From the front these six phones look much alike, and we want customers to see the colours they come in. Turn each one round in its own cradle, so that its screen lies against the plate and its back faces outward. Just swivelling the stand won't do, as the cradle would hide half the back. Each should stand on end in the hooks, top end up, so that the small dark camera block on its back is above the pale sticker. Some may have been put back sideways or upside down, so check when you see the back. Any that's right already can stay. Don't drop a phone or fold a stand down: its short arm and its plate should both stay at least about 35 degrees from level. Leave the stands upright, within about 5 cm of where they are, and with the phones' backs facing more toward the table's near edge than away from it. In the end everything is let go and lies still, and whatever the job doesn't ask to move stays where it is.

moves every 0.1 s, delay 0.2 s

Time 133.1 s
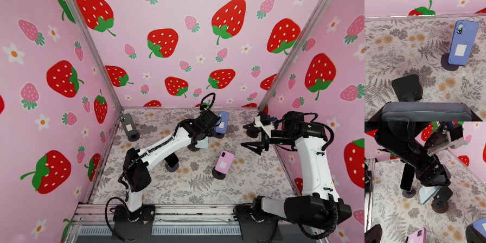C550 R568633342411535531533502594095 L529657373515570570599491489071

L479521501494481513490
L480519501495484513490
L482517501496486513490
L482517500497488512490
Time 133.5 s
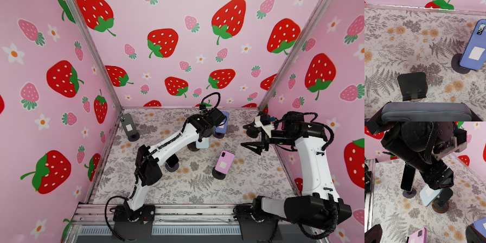C550 R568633342411535531534502594095 L528660375502574567600493504071

L483515500498491512490
L483513499499493511490
L484512499500495511490
L486511500500495511490
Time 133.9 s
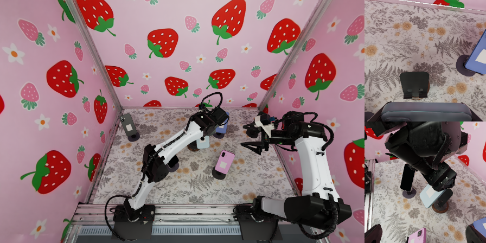C550 R568633342411534531534502594095 L528662375497576564599495511071

L486510500501496511490
L487510500501496510490
L488510500501497509490
L491509499500498508490
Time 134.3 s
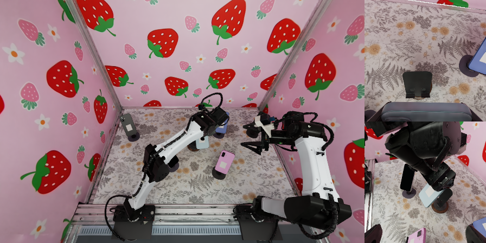C550 R568633342411534531534502594095 L526662375493576565599498513071

L494508499500499506490
L497504499500499503490
hold
hold
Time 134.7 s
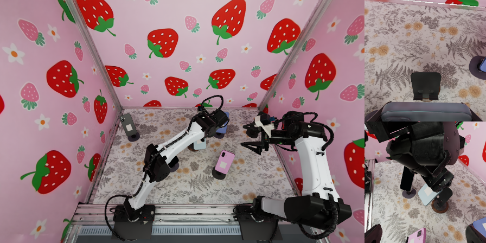C550 R568633342411534531534502594095 L524664375487575565599504515071

hold
hold
L500503506501501500490
L499505512503501500490
L497505518505501500490
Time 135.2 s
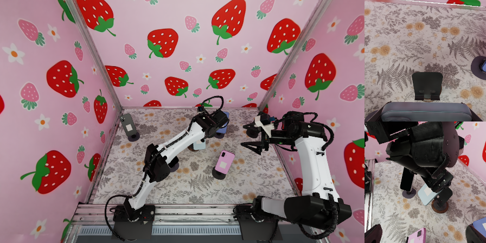C550 R568633342411534531534502594095 L524665375486575565599505515071

L497499523508501499490
L496494527511500498490
L495490529512500497490
L496489528513500497490
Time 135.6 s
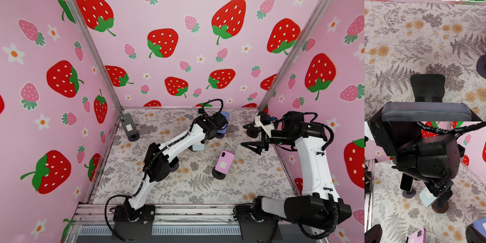C550 R568633342411534531534502594095 L523671378484573566599508514071

L497485528513501496490
L497483528514501495490
L497480528514501495490
L497482527513500495490
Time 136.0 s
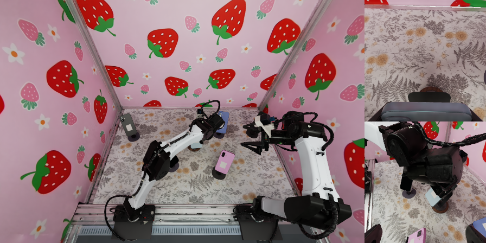C550 R568633342411534531534502594095 L522677384483569570598510514071

L498482527513500495490
L498488523511501495490
L498494520508501496490
L499492516506501496490
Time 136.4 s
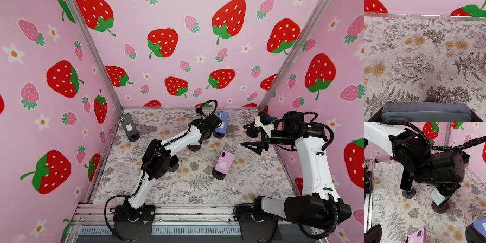C550 R568633342411534531534502594095 L521679390483564575598509515071

L501492511505501496490
L502495508505501496490
L501499507504501496490
L500496506503501497490
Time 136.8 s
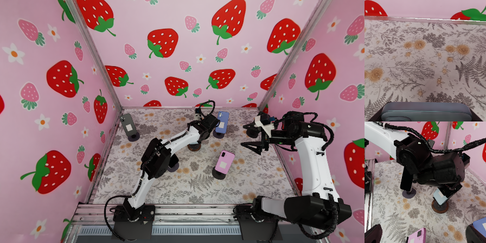C550 R568633342411534531534502594095 L521681392483562577599508515071

L501499503503501497490
L501501501502500497490
L501502500502500497490
L502502500501500497490
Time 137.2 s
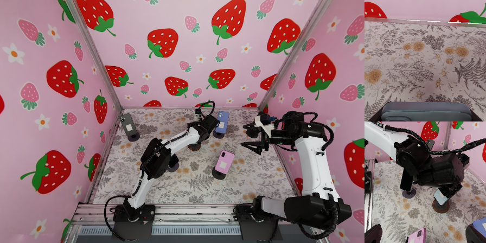C550 R568633342411534531534502594095 L521681393484560578599507515071

L503502499
L503502499
L503502499
L503502499
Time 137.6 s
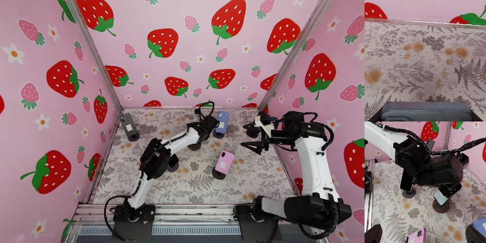C550 R568633342411534531534502594095 L520681393484560578599506516071

L503502500
L503502500
L503502500
L503502500
L503502500
L503502500499501497525
L503502500499501497525
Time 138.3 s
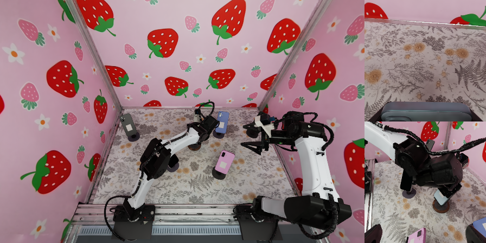C550 R568633342411534531534502594095 L520681393483560579598506516071

L503501500499501498517
L503498501
L503497501
L502497501
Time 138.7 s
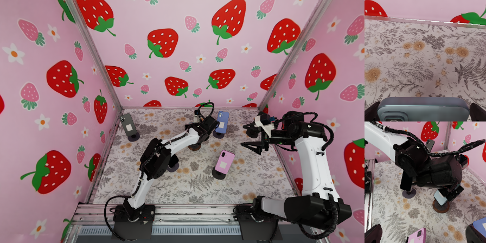C550 R568633342411534531534502594095 L520682392484560578599505517094

L501495495
L501493490499500501500
L501489484
L501485480
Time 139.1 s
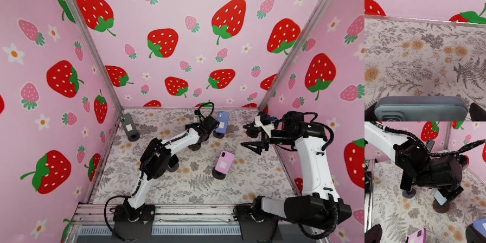C550 R568633342411534531534502594095 L521682392485561578599504516094

L498478475
L494472471500498500500
L485471465499493499500
L477477459497489499500
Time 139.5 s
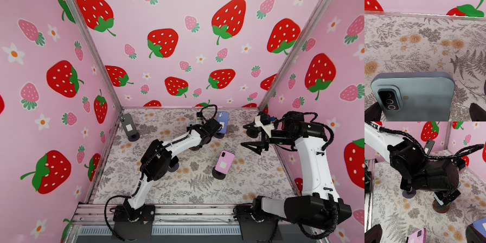C550 R568633342411534531534502594095 L524680386487563577599504514094

L468489457494485499500
L462498456491483498500
L463501463492484499500
L462502463491484498500
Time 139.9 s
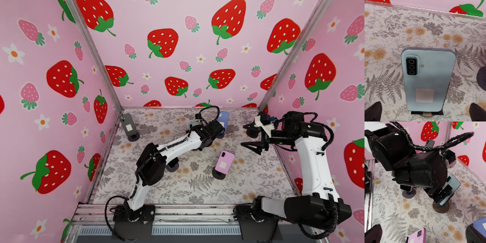C550 R568633342411534531534502594095 L520676374483567572597499523094

L462502461491483497500
L465502462491485498500
L464502461491484497500
L462503459491483497500
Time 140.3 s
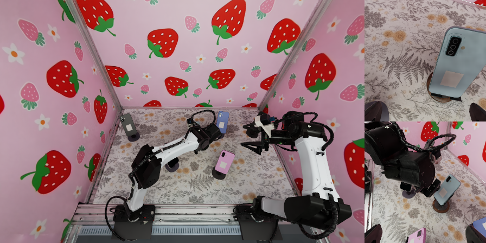C550 R568633342411534531534502594095 L511677366476573564592497538094

L464503462491484498500
L464503461491484498500
L466503462491485498500
L466504462491486499500
